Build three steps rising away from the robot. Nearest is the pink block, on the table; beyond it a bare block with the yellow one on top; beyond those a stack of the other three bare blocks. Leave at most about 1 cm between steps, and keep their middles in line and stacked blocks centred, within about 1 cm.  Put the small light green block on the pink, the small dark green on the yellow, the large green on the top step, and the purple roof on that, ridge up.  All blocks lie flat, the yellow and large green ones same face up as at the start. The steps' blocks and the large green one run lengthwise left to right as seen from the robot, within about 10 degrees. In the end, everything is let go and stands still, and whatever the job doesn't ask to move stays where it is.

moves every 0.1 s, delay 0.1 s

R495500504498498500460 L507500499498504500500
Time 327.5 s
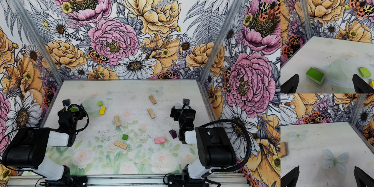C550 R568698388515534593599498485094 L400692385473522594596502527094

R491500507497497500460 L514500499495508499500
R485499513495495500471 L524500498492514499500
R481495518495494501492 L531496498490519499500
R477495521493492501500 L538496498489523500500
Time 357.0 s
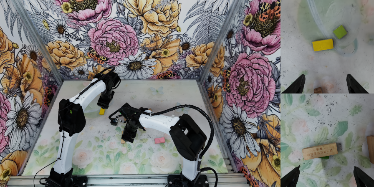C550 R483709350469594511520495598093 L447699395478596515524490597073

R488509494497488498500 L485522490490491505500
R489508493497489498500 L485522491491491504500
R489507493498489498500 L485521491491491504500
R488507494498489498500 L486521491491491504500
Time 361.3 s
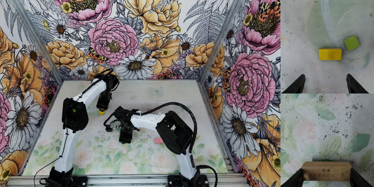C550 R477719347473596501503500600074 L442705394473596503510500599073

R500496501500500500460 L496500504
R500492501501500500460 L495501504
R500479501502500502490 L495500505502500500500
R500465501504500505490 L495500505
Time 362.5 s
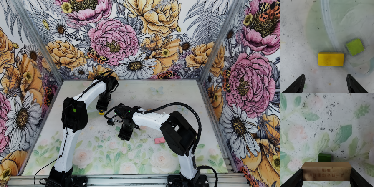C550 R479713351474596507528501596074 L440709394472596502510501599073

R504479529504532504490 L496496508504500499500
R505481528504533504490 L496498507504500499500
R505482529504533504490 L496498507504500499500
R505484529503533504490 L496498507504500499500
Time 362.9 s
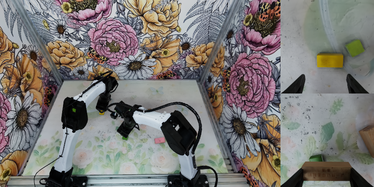C550 R481712356477596515554500584074 L440711395473596502510501599073

R505487529503533504490 L496496509505500499500
R506490528502533503490 L496496509505499499500
R507495526502532502490 L496496508505499499500
R508496525502532501490 L496496508505500499500
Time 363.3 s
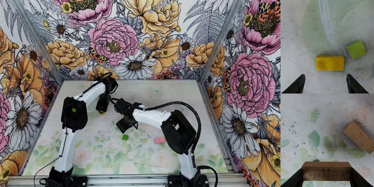C550 R481710362480595521576502565074 L439713395473596502510501599073

R509495526502532502490 L496497508505500499500
R509495526502533502490 L497495509506500499500
R509495525503532502490 L497494509506500499500
R509496523503528501490 L497493509506500499500
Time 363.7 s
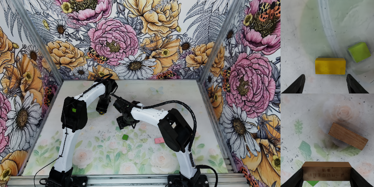C550 R482711367486596525592503540074 L439716395473596502510501599073

R508497520503525501490 L497491509506500499500
R508497519503522501490 L497490509506499499500
R508498518503521501490 L497489509506499499500
R508498517504521501490 L497489508506499499500
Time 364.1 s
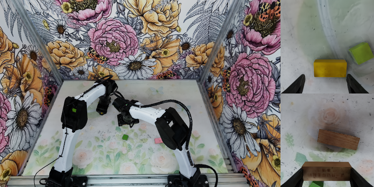C550 R483713370491596527598504519074 L439717395473596502510500599073

R507497516504518500490 L497489508505499499500
R506495514504513500490 L497488508505499499500
R505493513504508500490 L497486508505499499500
R504492511504505500490 L497486508506499499500
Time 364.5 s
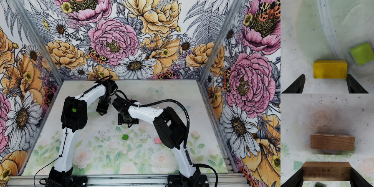C550 R484714371495596528600504505074 L439718395473596502510500599073

R504491511504504500490 L498486508506500499500
R504492511504503499490 L498486508505500499500
R504492511504503499490 L498486507505500499500
R504493509503502499490 L498486506505500499500
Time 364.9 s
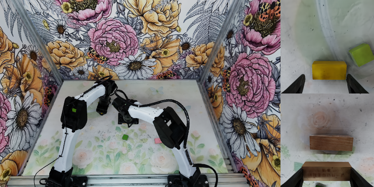C550 R484714372495595529600504503074 L438718396473596503510499600073

R503496506 L500487506504500499500
R502498502 L500492503
hold
L499502500
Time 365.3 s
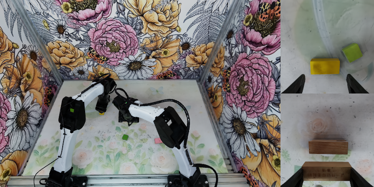C550 R485712374497595532600503501074 L438714397475596507510495599073

L499502500
L500502500
L499502500
L500502500
L500502500
L500502499
L499503499
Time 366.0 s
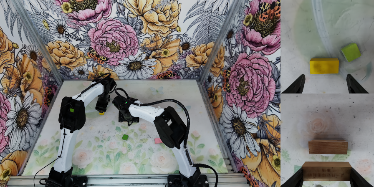C550 R485712374497595532600503501074 L438714398475596508510494599073

L499504498
L500504498
L500504499
L500504499
R500509501 L500510499
R501516501498500499490 L499515499498500501500
R501519501 L499517499497500501500
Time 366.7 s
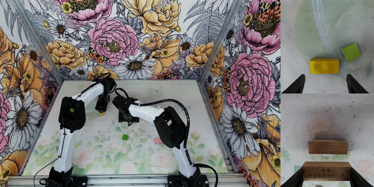C550 R485713374497595531600503501074 L438714397474596507510495599073

R501520500498500498490 L499519499497500501500
R500516501 L500516500
R500513501499500500490 L500512501
R500512501499500500490 L500510501
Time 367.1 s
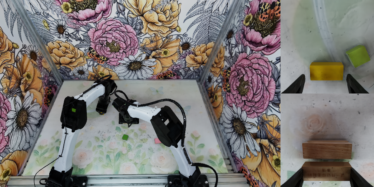C550 R485718374499596529600500501074 L438718397473596504510498600073

R500512500 L500510501499500500500
R501512500499500500490 L500513499
R501512501 L500514499
R501511500499500500490 L500512500
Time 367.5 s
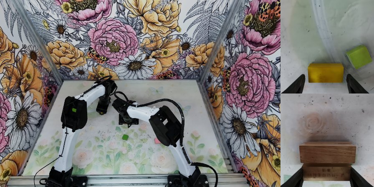C550 R485720374500596529600500501074 L438720397473596504510499600073

R501509499 L500508500
R502507499 L500507500
R501505499 L500507500
R501504499 L500507499
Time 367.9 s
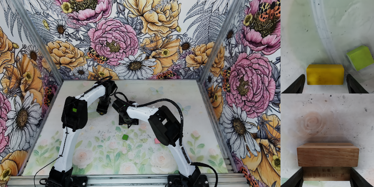C550 R485722375500596528600499501074 L438721397473596504510498600073

R501504499 L500507499
R502504499 L499507499
R502504498 L499505498
R502504498 L500503499
R501502498 L500501499
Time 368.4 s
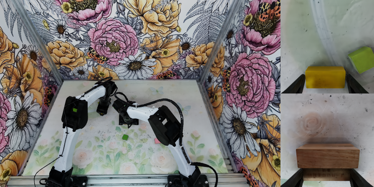C550 R485722375500596528600500501074 L438722397473596504510499600073

hold
hold
hold
hold
R501501499499500499521 L500499500499500500460
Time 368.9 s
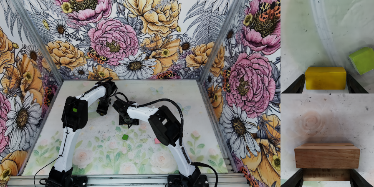C550 R485723375500596528600500501074 L438722397473596504510499600073

R500500500499500499521 L500499500499500500460
R500500499499500499519 L500499500499500500460
L500499500500500500460
R499489501501500501500 L500495500500500500460
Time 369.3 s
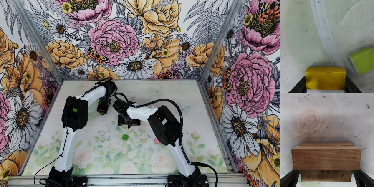C550 R486724374501596527600499501093 L438723397473596504510499600060

R499481501502500502500 L500492500
R498472502504500503500 L501479500503500499490
R497461503505500505500 L501466501505500498490
R502459500505500505500 L507463499505503498490
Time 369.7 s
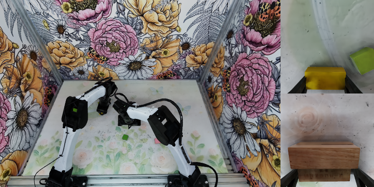C550 R486723374501596526600498501093 L437722397473596503510500600060

R506459497505499505500 L513459496506506498490
R513466492505499504500 L522458494506513498490
R521476487503498502500 L527461491506520499490
R525482484503498501500 L533467486504525499490
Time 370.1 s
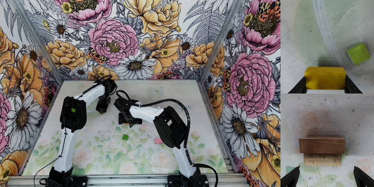C550 R489716372499596529600501501093 L439716396474596505515499599060

R524482486504497503500 L534473485503528500490
R523480487505497504500 L534475489505528499490
R522480488505497504500 L533475491506528499490
R521482489505497504500 L533475492506529498490
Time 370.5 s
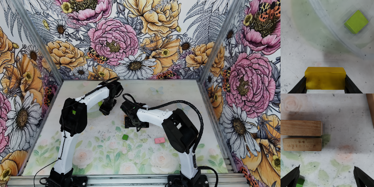C550 R499714365500596528600499503093 L448713389475596510541501591060

R522485488505496504500 L535475493507529498490
R523487487505496504500 L535476492507529498490
R523488487505496504500 L536478491507529498490
R522488487505496504500 L536479491507529497490
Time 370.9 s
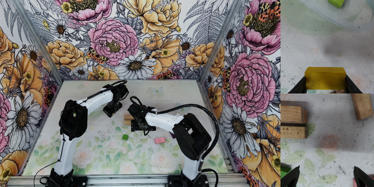C550 R508713359499596528600499505093 L457711385478596516564502577060

R521490487505496504500 L537479492507529497490
R522492487505496503500 L537480492506529496490
R522493487505496503500 L538481491506529496490
R522495487505496503500 L539484490506529495490
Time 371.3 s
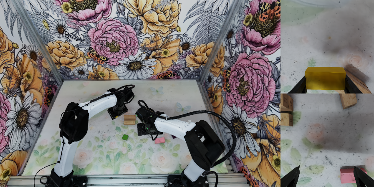C550 R517712353498596529600500507093 L466710381483596521583502556060

R522496487505496503500 L539485489506529495490
R513495493504497503500 L531484494506521495490
R512496494504497503500 L529485496506520494490
R510497495504497503500 L527486497507518494490
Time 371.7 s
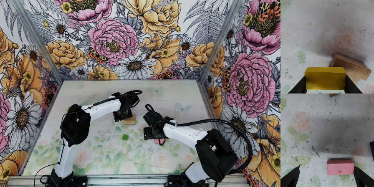C550 R524713348497595530600501509093 L475712377488596524594503533060

R513500492504497502500 L527487496506518494490
R508497496504498502500 L524485498506514494490
R504498498504498503500 L523484500506513493490
R503498500504498503500 L519487500506511493490
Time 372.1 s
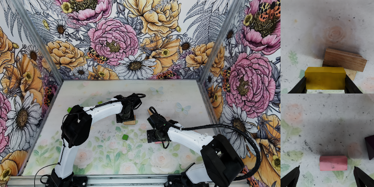C550 R529714345496595530599500511093 L479713375492596525598503519060

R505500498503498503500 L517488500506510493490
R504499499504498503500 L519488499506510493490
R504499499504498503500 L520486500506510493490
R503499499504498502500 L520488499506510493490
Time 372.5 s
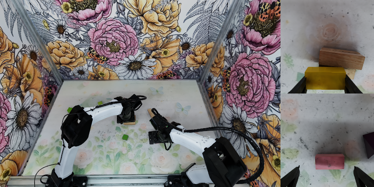C550 R531715344496595530599501511093 L480715374495596526599502511060

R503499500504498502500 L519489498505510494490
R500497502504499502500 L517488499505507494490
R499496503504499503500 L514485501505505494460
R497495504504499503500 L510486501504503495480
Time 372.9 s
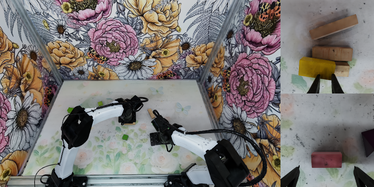C550 R533716343496595530599501512093 L483716374498596527600501504016

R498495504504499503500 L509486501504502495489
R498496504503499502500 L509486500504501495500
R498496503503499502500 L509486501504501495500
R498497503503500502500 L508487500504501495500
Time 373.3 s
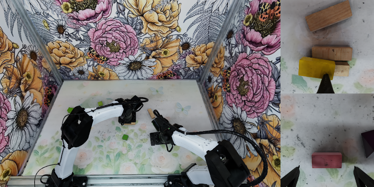C550 R532716343495595531599501513093 L483716373498596527600501503000

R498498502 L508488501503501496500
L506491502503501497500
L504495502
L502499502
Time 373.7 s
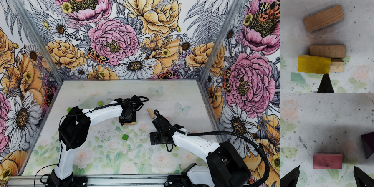C550 R532715344493594534599503513093 L485713373502595530600498501000

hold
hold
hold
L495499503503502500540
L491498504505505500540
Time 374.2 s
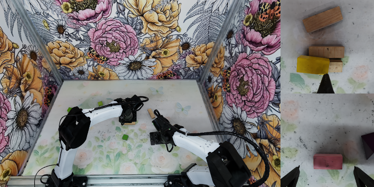C550 R532715344493594534599503513093 L485712374503595531600497501007

L490498504506505500540
L490497506507505500540
L491498510508505500537
L489500511508504501519
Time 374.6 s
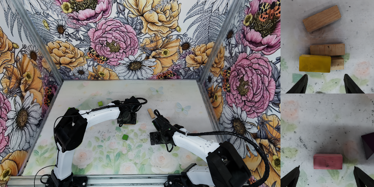C550 R532715344493594534599503513093 L484712372506594534600496495071

L487501512508504501500
L487500513509504501500
L489499512508503501500
L493498512506501501500
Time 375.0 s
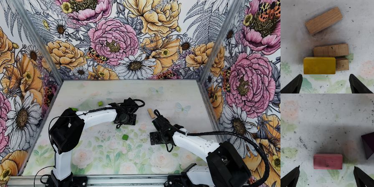C550 R532715344493594534599503513093 L481713373507592538599497489082

L495497511505500500500
L495499509503499500500
L494500508503498501500
L493500507502498501500
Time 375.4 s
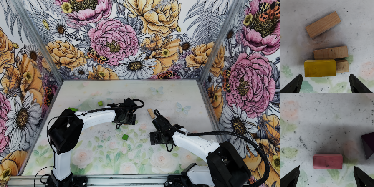C550 R532715344493594534599503513093 L481713374509591541599497486082

L494500505
L496501503
L498500501
hold
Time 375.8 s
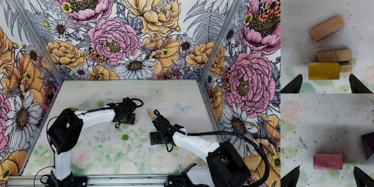C550 R532715344493594534599503513093 L480712376507590542599497488082

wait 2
L500505500
L499509500499499501500
L499510500
L499512501498499502500
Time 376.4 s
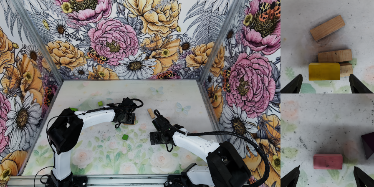C550 R532715344493594534599503513093 L479713376507590543599498488082

L499515500497499502500
L499517500497499502500
L499520500497499502500
L499522500496499503500
L499522499496500503500
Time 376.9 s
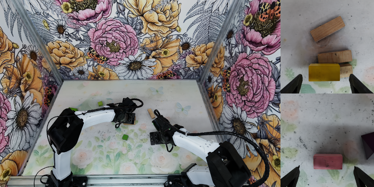C550 R532715344493594534599503513093 L480713376507590543599498488082

L499520499496500503500
L499516499497499502500
L499515499497499502500
L499515499497499502500
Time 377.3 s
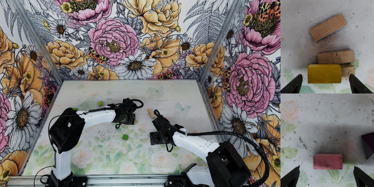C550 R532715344493594534599503513093 L479715376507590542599498488082

L499515499497500502500
L499513500
L500507500
hold
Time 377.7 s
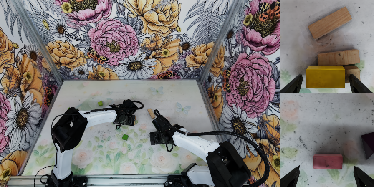C550 R532715344493594534599503513093 L479718376504591540599500488082

L502498501
L502498501
L502498501
L502498501
L502498501
L502498501
L502498501
L502498500
hold
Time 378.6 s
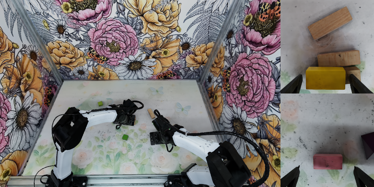C550 R532715344493594534599503513093 L479718376505591540599500489082

hold
hold
L500500500500500500460
L500500500500500500460
L500500500500500500460
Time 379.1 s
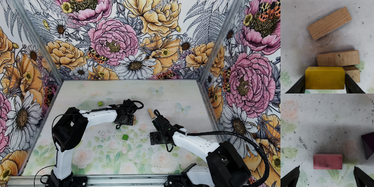C550 R532715344493594534599503513093 L479718376505591540599500488062

L500500500500500500460
L500496500501500500460
L500493500501500499460
L500479500503500498490
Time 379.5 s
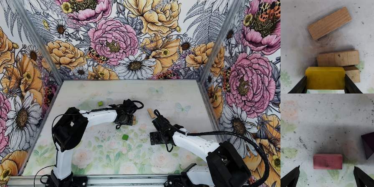C550 R532715344493594534599503513093 L479718376505591540599500488060

L500466500505500496490
L506466497504497496490
L512469496504496497490
L512479495503495498490
L509491493501495500490
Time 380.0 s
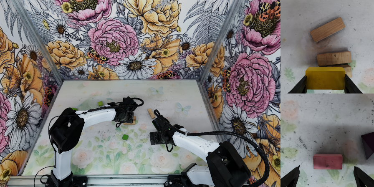C550 R532715344493594534599503513093 L481712377507590543600497491060

L505500491500494501490
L503503494500493502490
L503506495500493502490
L503508495500494502490
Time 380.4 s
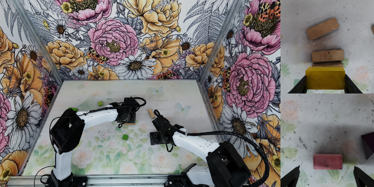C550 R532715344493594534599503513093 L484711375507590543600495495060

L503509495499494503490
L502507496500495503490
L501505497500496502490
L498503496501497502490
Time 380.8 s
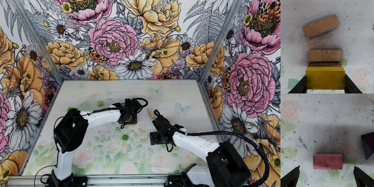C550 R532715344493594534599503513093 L485713374505591542600495499060

L497502497501498503490
L497503497501499503490
L498502497500499503490
L498503497
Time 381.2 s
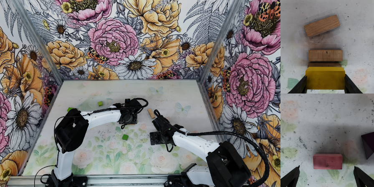C550 R532715344493594534599503513093 L485713374504590543600496501060

L498503498
L499502499
hold
hold
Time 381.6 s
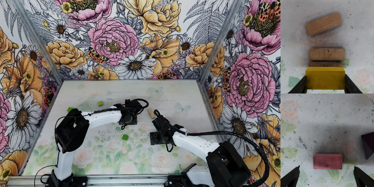C550 R532715344493594534599503513093 L485713374501591542600498502060

hold
hold
hold
R500506500498500499490 L501504500
R501511500497500498490 L501507500499500500490
